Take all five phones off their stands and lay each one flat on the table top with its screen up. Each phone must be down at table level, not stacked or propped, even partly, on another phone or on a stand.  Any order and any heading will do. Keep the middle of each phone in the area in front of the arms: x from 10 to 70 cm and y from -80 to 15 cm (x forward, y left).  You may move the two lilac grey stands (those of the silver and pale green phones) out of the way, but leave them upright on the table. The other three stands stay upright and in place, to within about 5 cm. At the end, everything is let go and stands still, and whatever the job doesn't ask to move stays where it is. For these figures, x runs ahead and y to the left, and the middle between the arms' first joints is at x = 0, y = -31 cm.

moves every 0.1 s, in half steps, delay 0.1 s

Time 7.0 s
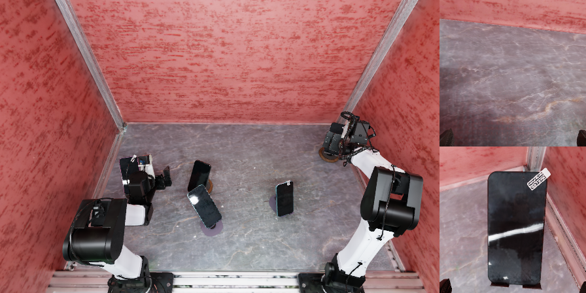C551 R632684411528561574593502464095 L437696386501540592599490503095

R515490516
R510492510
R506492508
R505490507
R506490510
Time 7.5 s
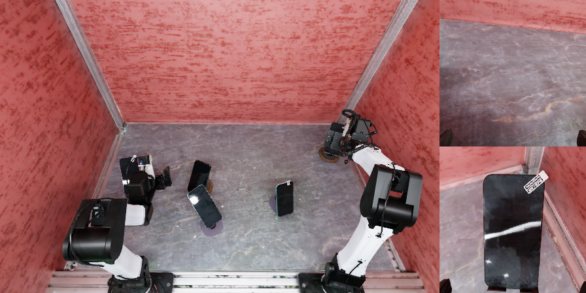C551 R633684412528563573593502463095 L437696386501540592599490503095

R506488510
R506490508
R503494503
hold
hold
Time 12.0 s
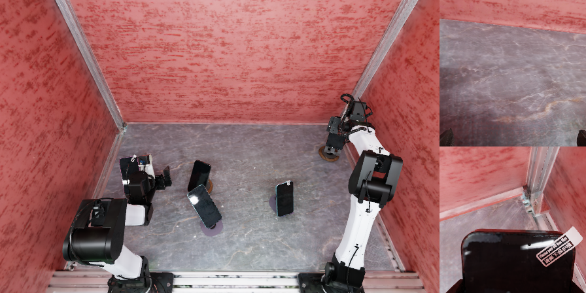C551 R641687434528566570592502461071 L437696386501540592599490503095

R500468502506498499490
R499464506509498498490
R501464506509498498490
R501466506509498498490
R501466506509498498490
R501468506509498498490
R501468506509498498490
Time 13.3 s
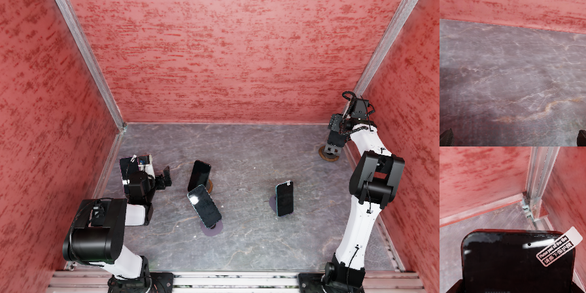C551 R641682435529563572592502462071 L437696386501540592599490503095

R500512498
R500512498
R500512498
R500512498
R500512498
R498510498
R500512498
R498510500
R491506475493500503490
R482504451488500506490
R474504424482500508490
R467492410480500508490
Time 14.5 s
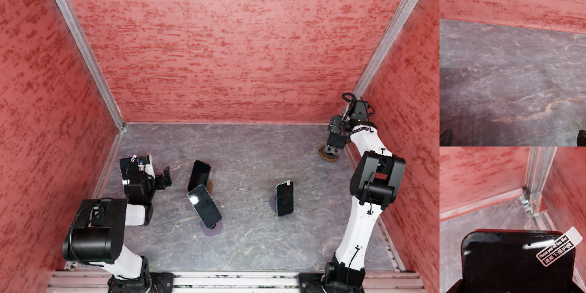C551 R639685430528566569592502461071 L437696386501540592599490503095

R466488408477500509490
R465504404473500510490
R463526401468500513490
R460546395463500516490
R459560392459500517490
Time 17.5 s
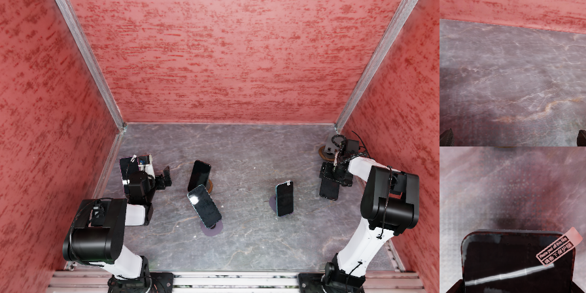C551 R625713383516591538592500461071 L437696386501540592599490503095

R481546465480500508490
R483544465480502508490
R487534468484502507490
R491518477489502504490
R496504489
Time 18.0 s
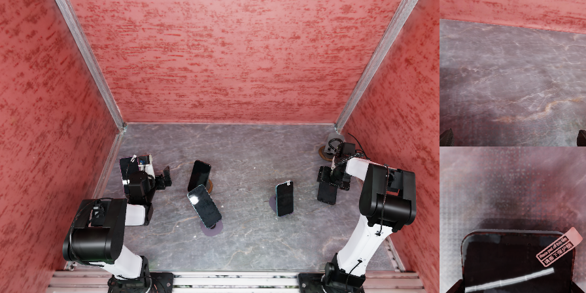C551 R622719379513594531592500461071 L437696386501540592599490503095

R498500498
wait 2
R502498502
R502498502
R502498502
R502498502
R502496502
R502498502
R502498502
R502498502502500500518
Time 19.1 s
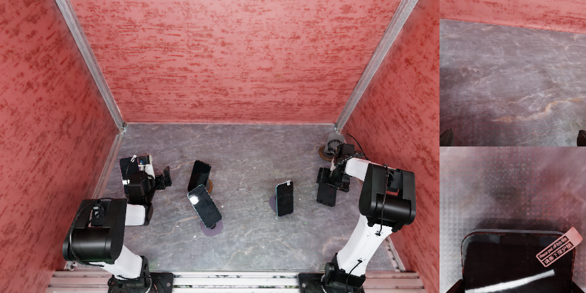C551 R622719378513595529592500461071 L437696386501540592599490503095

R502498502502500500518
R502498502502500500516
hold
hold
hold
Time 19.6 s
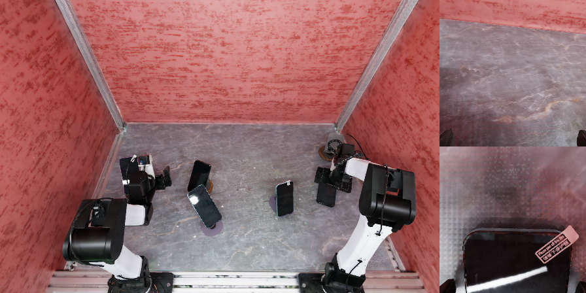C551 R622719378513595529592500461088 L437696386501540592599490503095

R502474502
R502450502
R491414488504492499505
R480384473510486500505
R459374446516474500505
R441388425518466500500
R430428412512462503500
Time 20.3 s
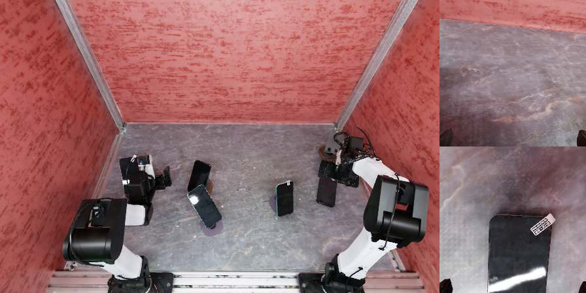C551 R619699375512591541594502467094 L437696386501540592599490503095

R424454419510462502500
R431470433507464504500
R428474436510464502500
R427472440512464503500
R429474443512466503500
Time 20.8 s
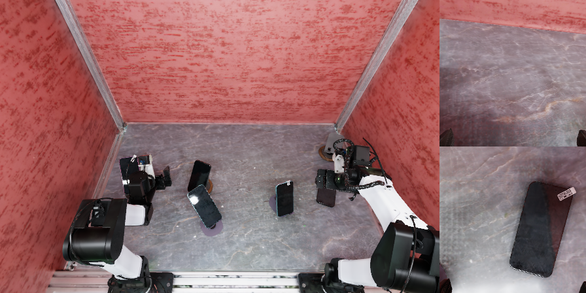C551 R606689363503586551599504488094 L437696386501540592599490503095

R426478446512468501500
R424484446512468501500
R424490448512468501500
R423490450512470503500
R420492455512472501500
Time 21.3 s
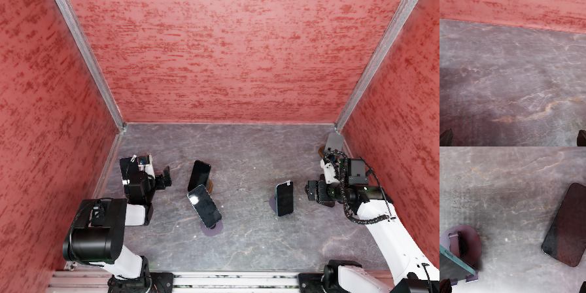C551 R591683355492579560600504508094 L437696386501540592599490503095

R421494459510474502500
R451502470504486501500
R468504480504494499500
R471508483502496498500
R467506482504496499500
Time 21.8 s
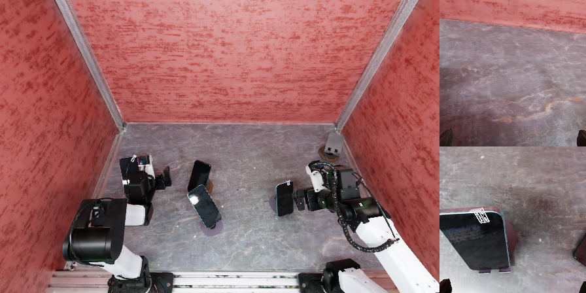C551 R577681350481576562597504524094 L437696386501540592599490503095

R472500487506498499500
R483502494506500499500
R488502497
R490502500
R487500501506502499500
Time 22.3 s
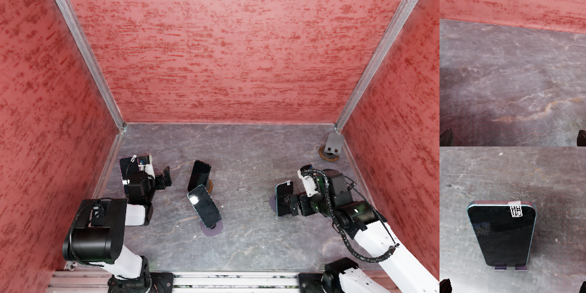C551 R571681348478575562596504528094 L437696386501540592599490503095

R487498503506500499500
R487498503508500500500
R491498504508502500500
R495498505508504500500
R501498506506504501500
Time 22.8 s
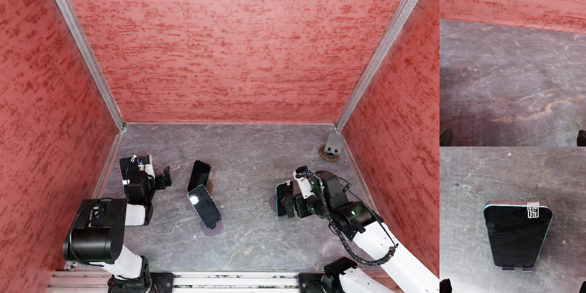C551 R568681347477575562595503531094 L437696386501540592599490503095

R503498507506504501500
R503498507506504501500
R503498507506504501500
R503498507
R501498506
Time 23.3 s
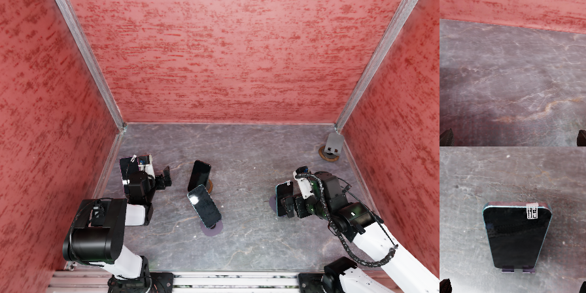C551 R568681348478574564596503529094 L437696386501540592599490503095

R501498504
hold
hold
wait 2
R496518509
R491534521498500502500
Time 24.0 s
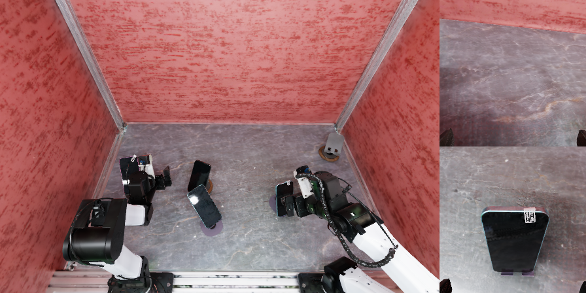C551 R568680348478573565596503529094 L437696386501540592599490503095

R487548532497500503500
R483548537
R483538539500500508500
R485518531504500509500
R486512527505498507500
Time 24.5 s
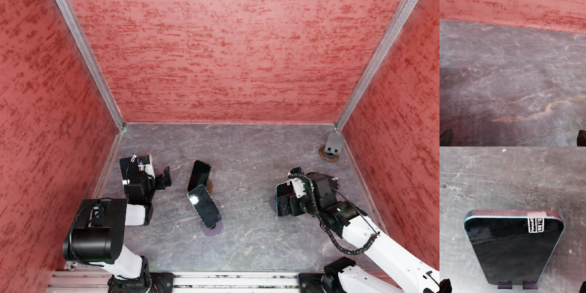C551 R567691353479575563596503527094 L437696386501540592599490503095

R484512523503498507500
R485516521
R488520518
R489516514
R491516512
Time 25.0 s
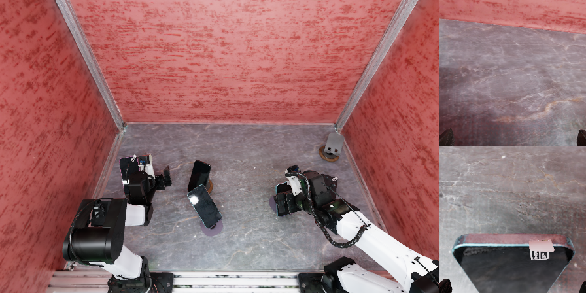C551 R565693357478573565596504528094 L437696386501540592599490503095

R491516512
R491516512
R492512508
R493508505
R496506501
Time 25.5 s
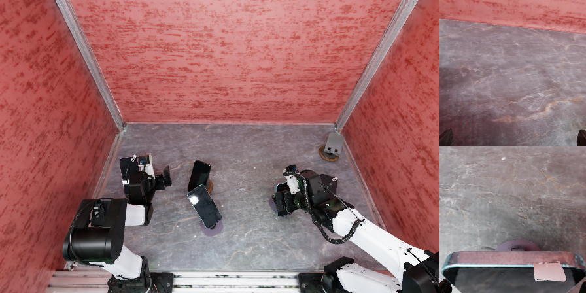C551 R565695359478573565596504528094 L437696386501540592599490503095

R496508499
R496508499
R496508499
R496506499
R496504499
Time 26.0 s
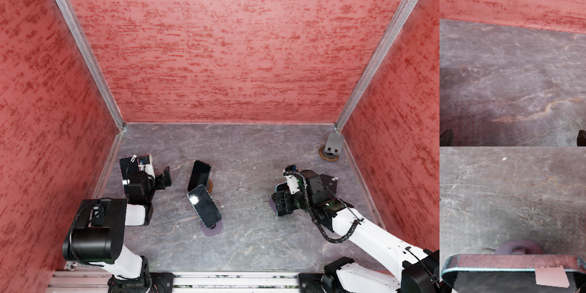C551 R564695359477573564596505528094 L437696386501540592599490503095

R498500500
hold
hold
hold
R500500500500500500460
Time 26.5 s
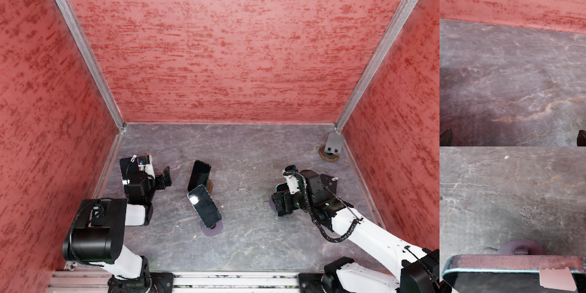C551 R564696359476573564596506528094 L437696386501540592599490503095

R500500500500500500460
R500500500500500500468
R500500500500500500474
R500500500500500500474
R500500500500500500474
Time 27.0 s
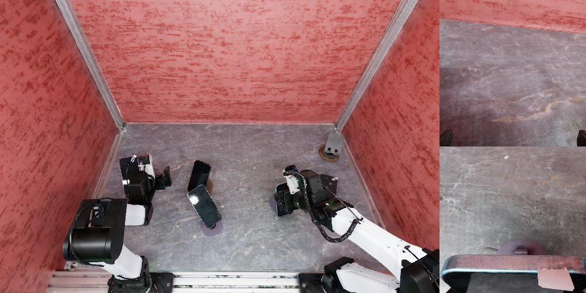C551 R564696359476573564596506528071 L437696386501540592599490503095

R500486502
R501472506
R501456504
R501438504
R502430498
R504426491506498501490
R504440491508498502490
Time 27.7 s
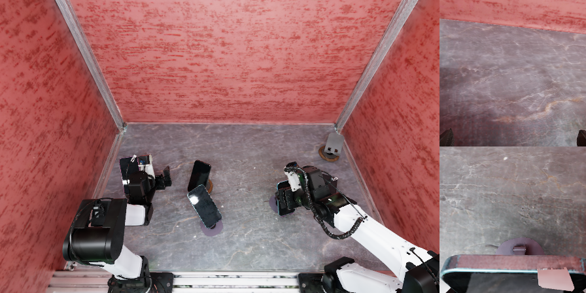C551 R565690358477575562596506527071 L437696386501540592599490503095

R501456496506498501490
R500468502
R499470506506498499490
R496468509508498500490
R495466511510498502490
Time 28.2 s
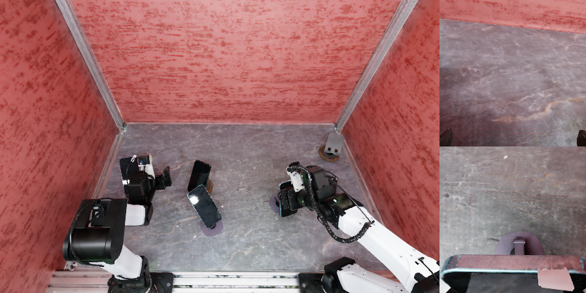C551 R566689356477576561596507527071 L437696386501540592599490503095

R496468509510498502490
R497478505508498502490
R500488502
R500496500
hold
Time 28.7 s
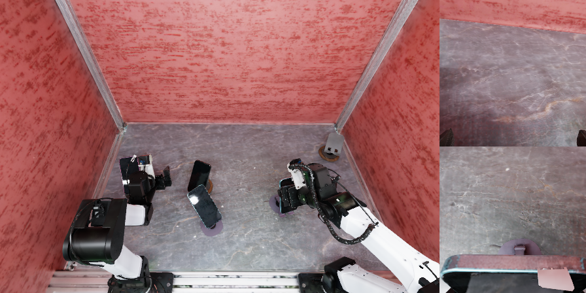C551 R565685357476573564596507528071 L437696386501540592599490503095

hold
R486500489493498496490
R473500475485496493490
R457502464473494486490
R449512454461496481490
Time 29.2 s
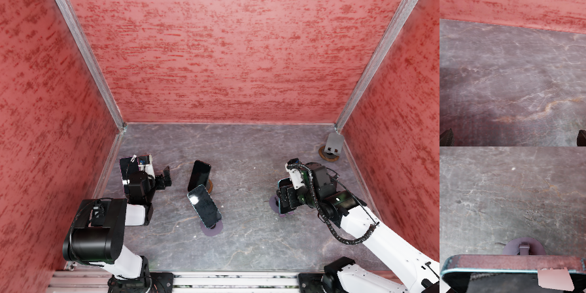C551 R560682355474575561594506533071 L437696386501540592599490503095

R454526449450500474490
R461534446447502470490
R469538446446502467490
R473542447446502465490
R478550446446500465490
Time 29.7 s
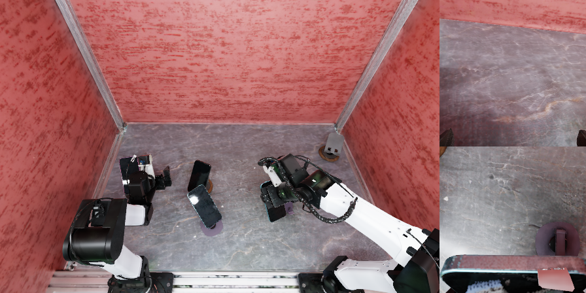C551 R546683350480591537592504539071 L437696386501540592599490503095

R480556444444498465490
R487564440444498465490
R490568436442496464490
R495572433440494466490
R497574432440494466490
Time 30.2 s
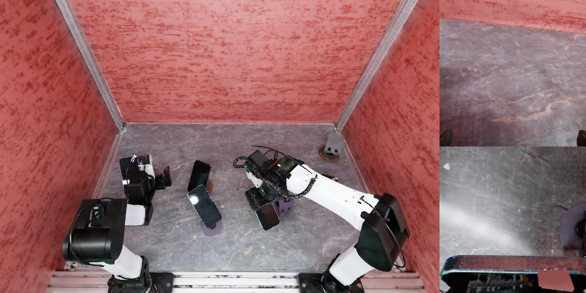C551 R538692346494599511590501543071 L437696386501540592599490503095

R502580427441494464490
R503584423441492464490
R512582421448492468490
R519574426459494474490
R524560432468496478490
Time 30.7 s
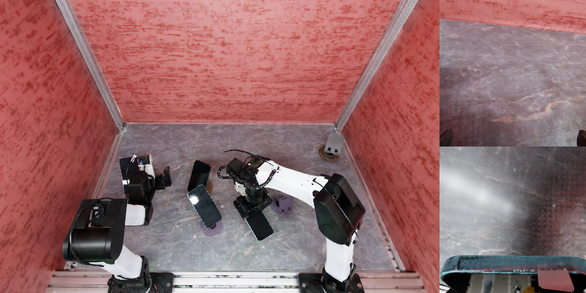C551 R533707340505599488589501546071 L437696386501540592599490503095

R526546440473498482490
R529550443476498480490
R535552446478500481490
R537552447478500479490
R536550449478500479490
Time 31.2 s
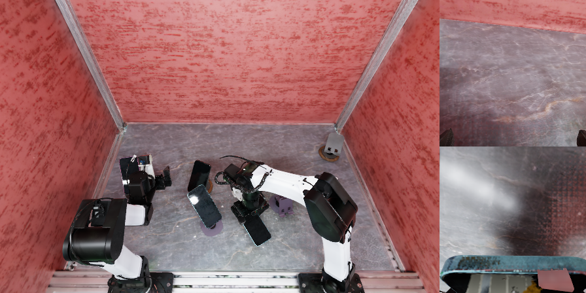C551 R531712338505599486588502547071 L437696386501540592599490503095

R534542450478500479490
R536540451478500479490
R538540449478500479490
R540542450478500479490
R541542448478500479490
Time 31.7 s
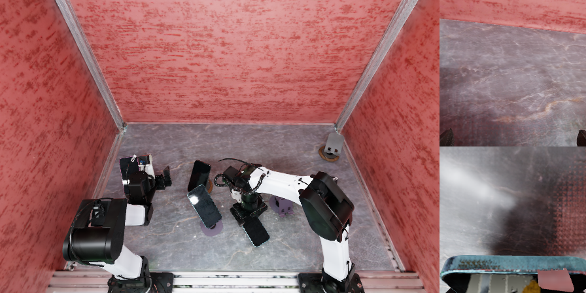C551 R531715339505599486588502548071 L437696386501540592599490503095

R541536448478500479490
R541530448478500479490
R541526448478500479490
R543526446478500479490
R543526446478500479490
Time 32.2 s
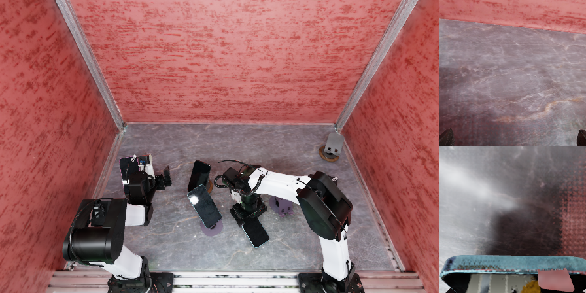C551 R530717339505599486588502548071 L437696386501540592599490503095

R543526446478500479490
R537520453480502481490
R528508465485502484490
R519500480492502490490
R511496488495502495490
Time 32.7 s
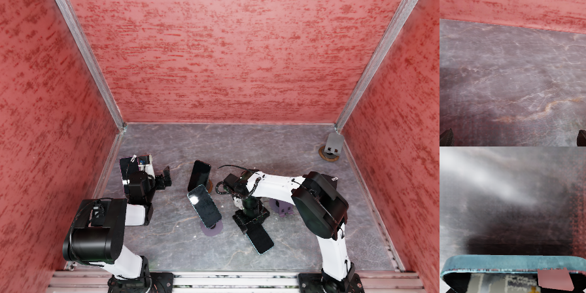C551 R535720333512597479588500548071 L437696386501540592599490503095

R508496492
R505496497
hold
hold
hold
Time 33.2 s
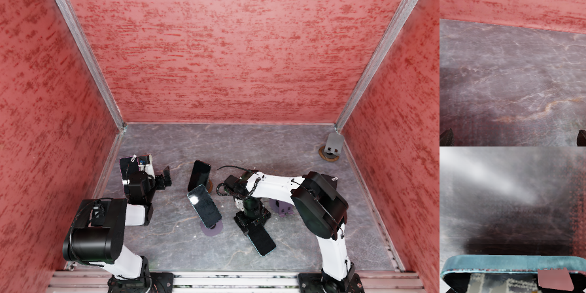C551 R536720332514596477588499547071 L437696386501540592599490503095

hold
R500498502500500500518
R500498502500500500518
R498498502502500500516
R495500505
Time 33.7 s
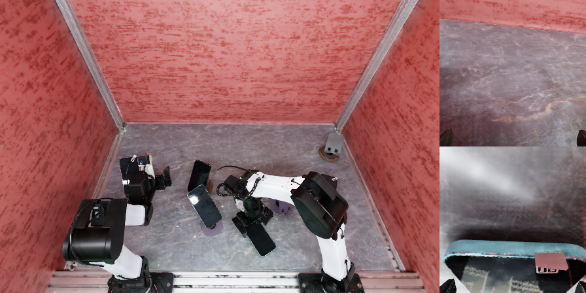C551 R537720331515596476588498547088 L437696386501540592599490503095

R494500507
R494500507
R496476507
R496450507
R490412508512498509505
R482380506525494518505
R470376505536492523500
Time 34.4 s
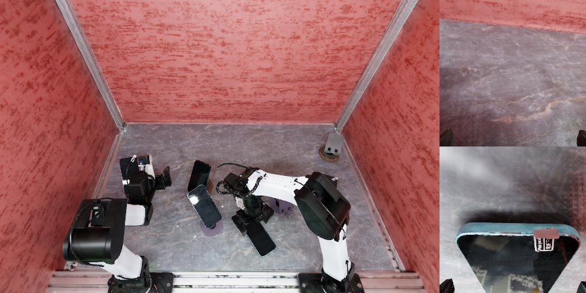C551 R535712332511597479588500547093 L437696386501540592599490503095

R458386503542492524500
R447412508542492524500
R441430515544494524500
R430440527547496527500
R418442537552496532500
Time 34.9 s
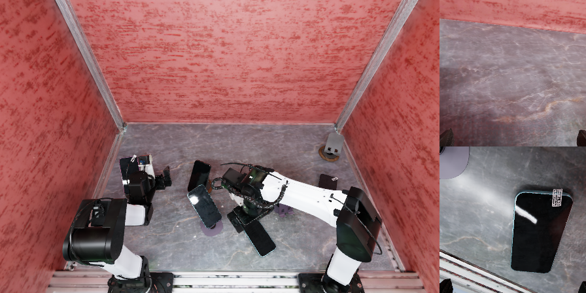C551 R526695330498600500584502554093 L437696386501540592599490503095

R408442543554496535500
R401442549555496537500
R396442552557496540500
R395440554555498539500
R413442550547500535500
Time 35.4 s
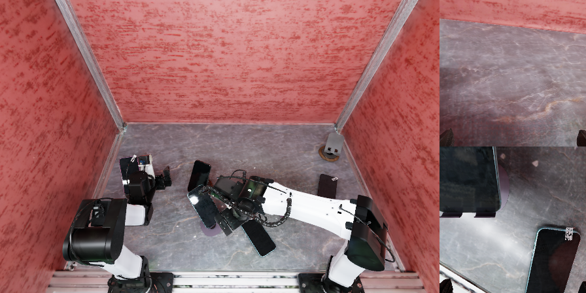C551 R512689333483596524581500559093 L437696386501540592599490503095

R422444546540502534500
R429446543536502531500
R431446540533502528500
R437448535531500528500
R445452533525502524500
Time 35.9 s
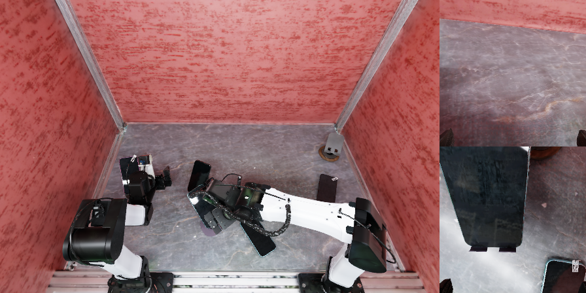C551 R504685336474590535580499560093 L437696386501540592599490503095

R448456531524502522500
R450458530522502519500
R448458529522502519500
R446460529522502519500
R449466527520502519500
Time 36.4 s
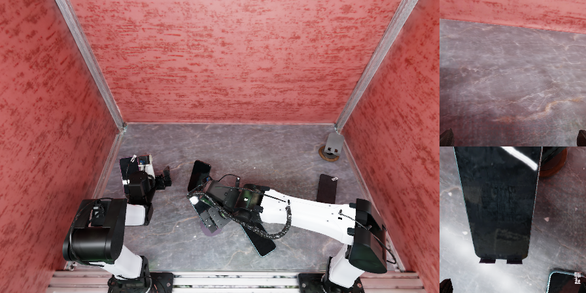C551 R500682337470587540579499561093 L437696386501540592599490503095

R451470528519502517500
R457472527517502516500
R461472526515502516500
R464474523515502516500
R464474523513502513500
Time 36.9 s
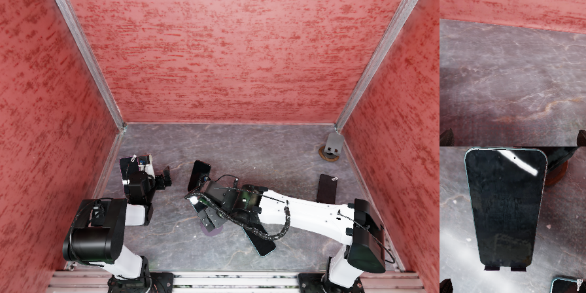C551 R498682337469585542579499561093 L437696386501540592599490503095

R466474523513502513500
R466474521513502513500
R471478520511502513500
R478484514510500510500
R486490509507500506500
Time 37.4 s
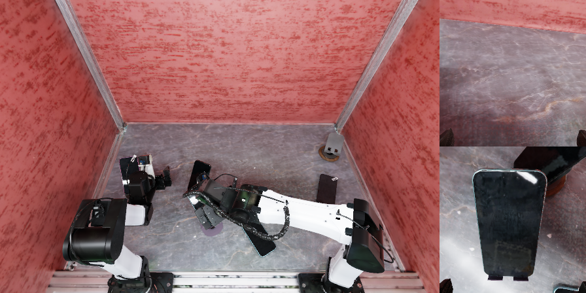C551 R495679340465582546580500560093 L437696386501540592599490503095

R491494504
R496498501
hold
hold
hold
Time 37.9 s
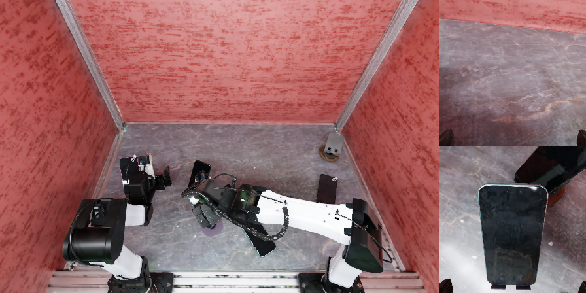C551 R494678340464580548580500560093 L437696386501540592599490503095

R491514510500500502500
R481526520499500506500
R472540531499500506500
R470546534497500505500
R474544533497500505500
R481528522496498507500
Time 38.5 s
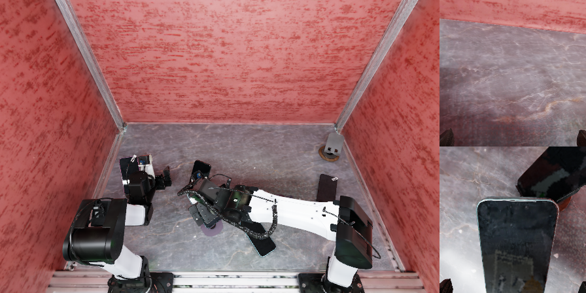C551 R489685345464580548580501560093 L437696386501540592599490503095

R482518516496498507500
R485516513496498507500
R489522514495498503500
R491524512
R493518511
